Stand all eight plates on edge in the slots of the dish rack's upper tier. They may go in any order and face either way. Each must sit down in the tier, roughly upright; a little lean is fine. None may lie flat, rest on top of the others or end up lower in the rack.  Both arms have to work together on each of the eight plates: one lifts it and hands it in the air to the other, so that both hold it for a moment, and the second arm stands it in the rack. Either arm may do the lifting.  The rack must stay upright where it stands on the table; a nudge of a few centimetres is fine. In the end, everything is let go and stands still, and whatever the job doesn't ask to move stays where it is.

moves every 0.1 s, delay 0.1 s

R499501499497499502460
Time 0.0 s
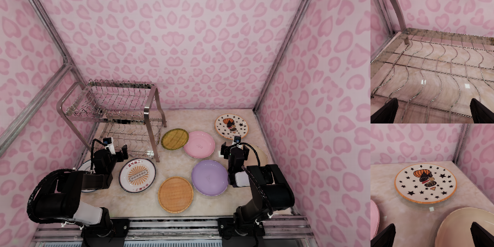C550 R568698380525531592597492477094 L403699378493535593600495509095

R498502498495497503460
R495502495490495507460
R493501493487493510471
R491501491483491513481
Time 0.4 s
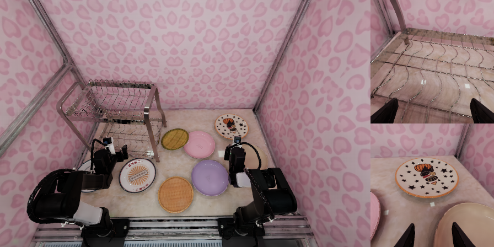C550 R568700378522537590598493479038 L403699378493535593600495509095

R489507487479490514495
R488512481475489515500
R487515476474488515500
R487513472473488515500
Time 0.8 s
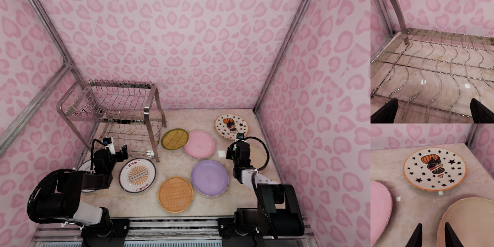C550 R567698376509553584599502488027 L403699378493535593600495509095

R486511470474488515500
R485508469474488515500
R485506467475487515500
R486505465475487515500
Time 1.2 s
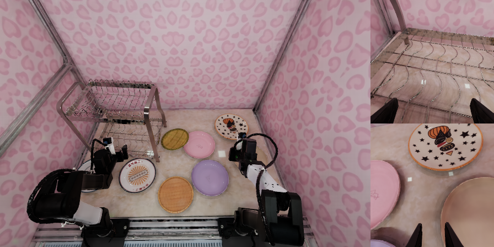C550 R565700370496570572599513493027 L403699378493535593600495509095

R486505464475486515500
R485507462475486515500
R485508461474486515500
R485509459475486516500
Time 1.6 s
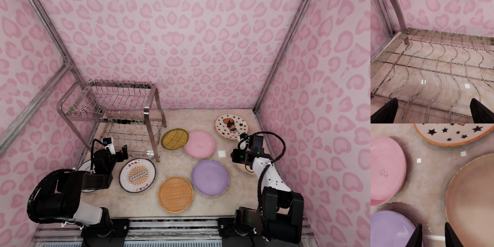C550 R564700363480582554597525498027 L403699378493535593600495509095

R486508460476486516500
R486509460476486517500
R485508462478487516500
R486504470483489513500
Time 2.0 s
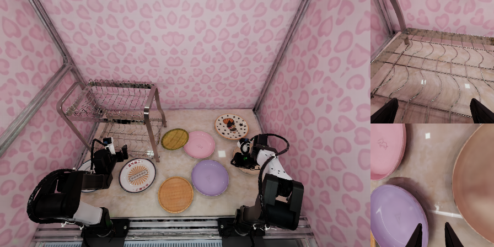C550 R563704352463589528592538500027 L403699378493535593600495509095

R487502474487491512500
R489500479489492511500
R491501481490493510500
R492501484491494510500
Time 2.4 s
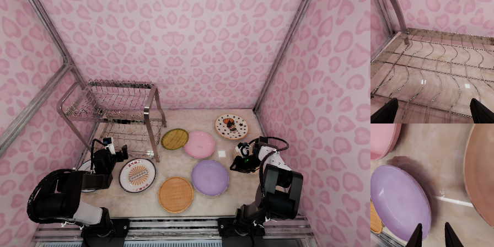C550 R561707346454588513589546501027 L403699378493535593600495509095

R492499485492495509500
R492499487492496509500
R492499487492496508500
R493499488492496508500
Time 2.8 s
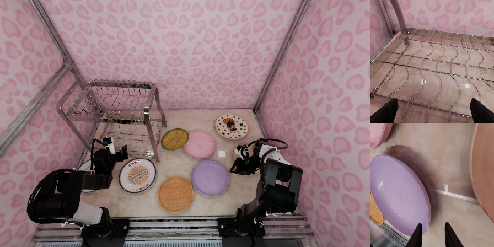C550 R561709343450587505587550501027 L403699378493535593600495509095

R493497489494497507500
R494495492496498506500
R493494493497499506500
R494494494497499506500
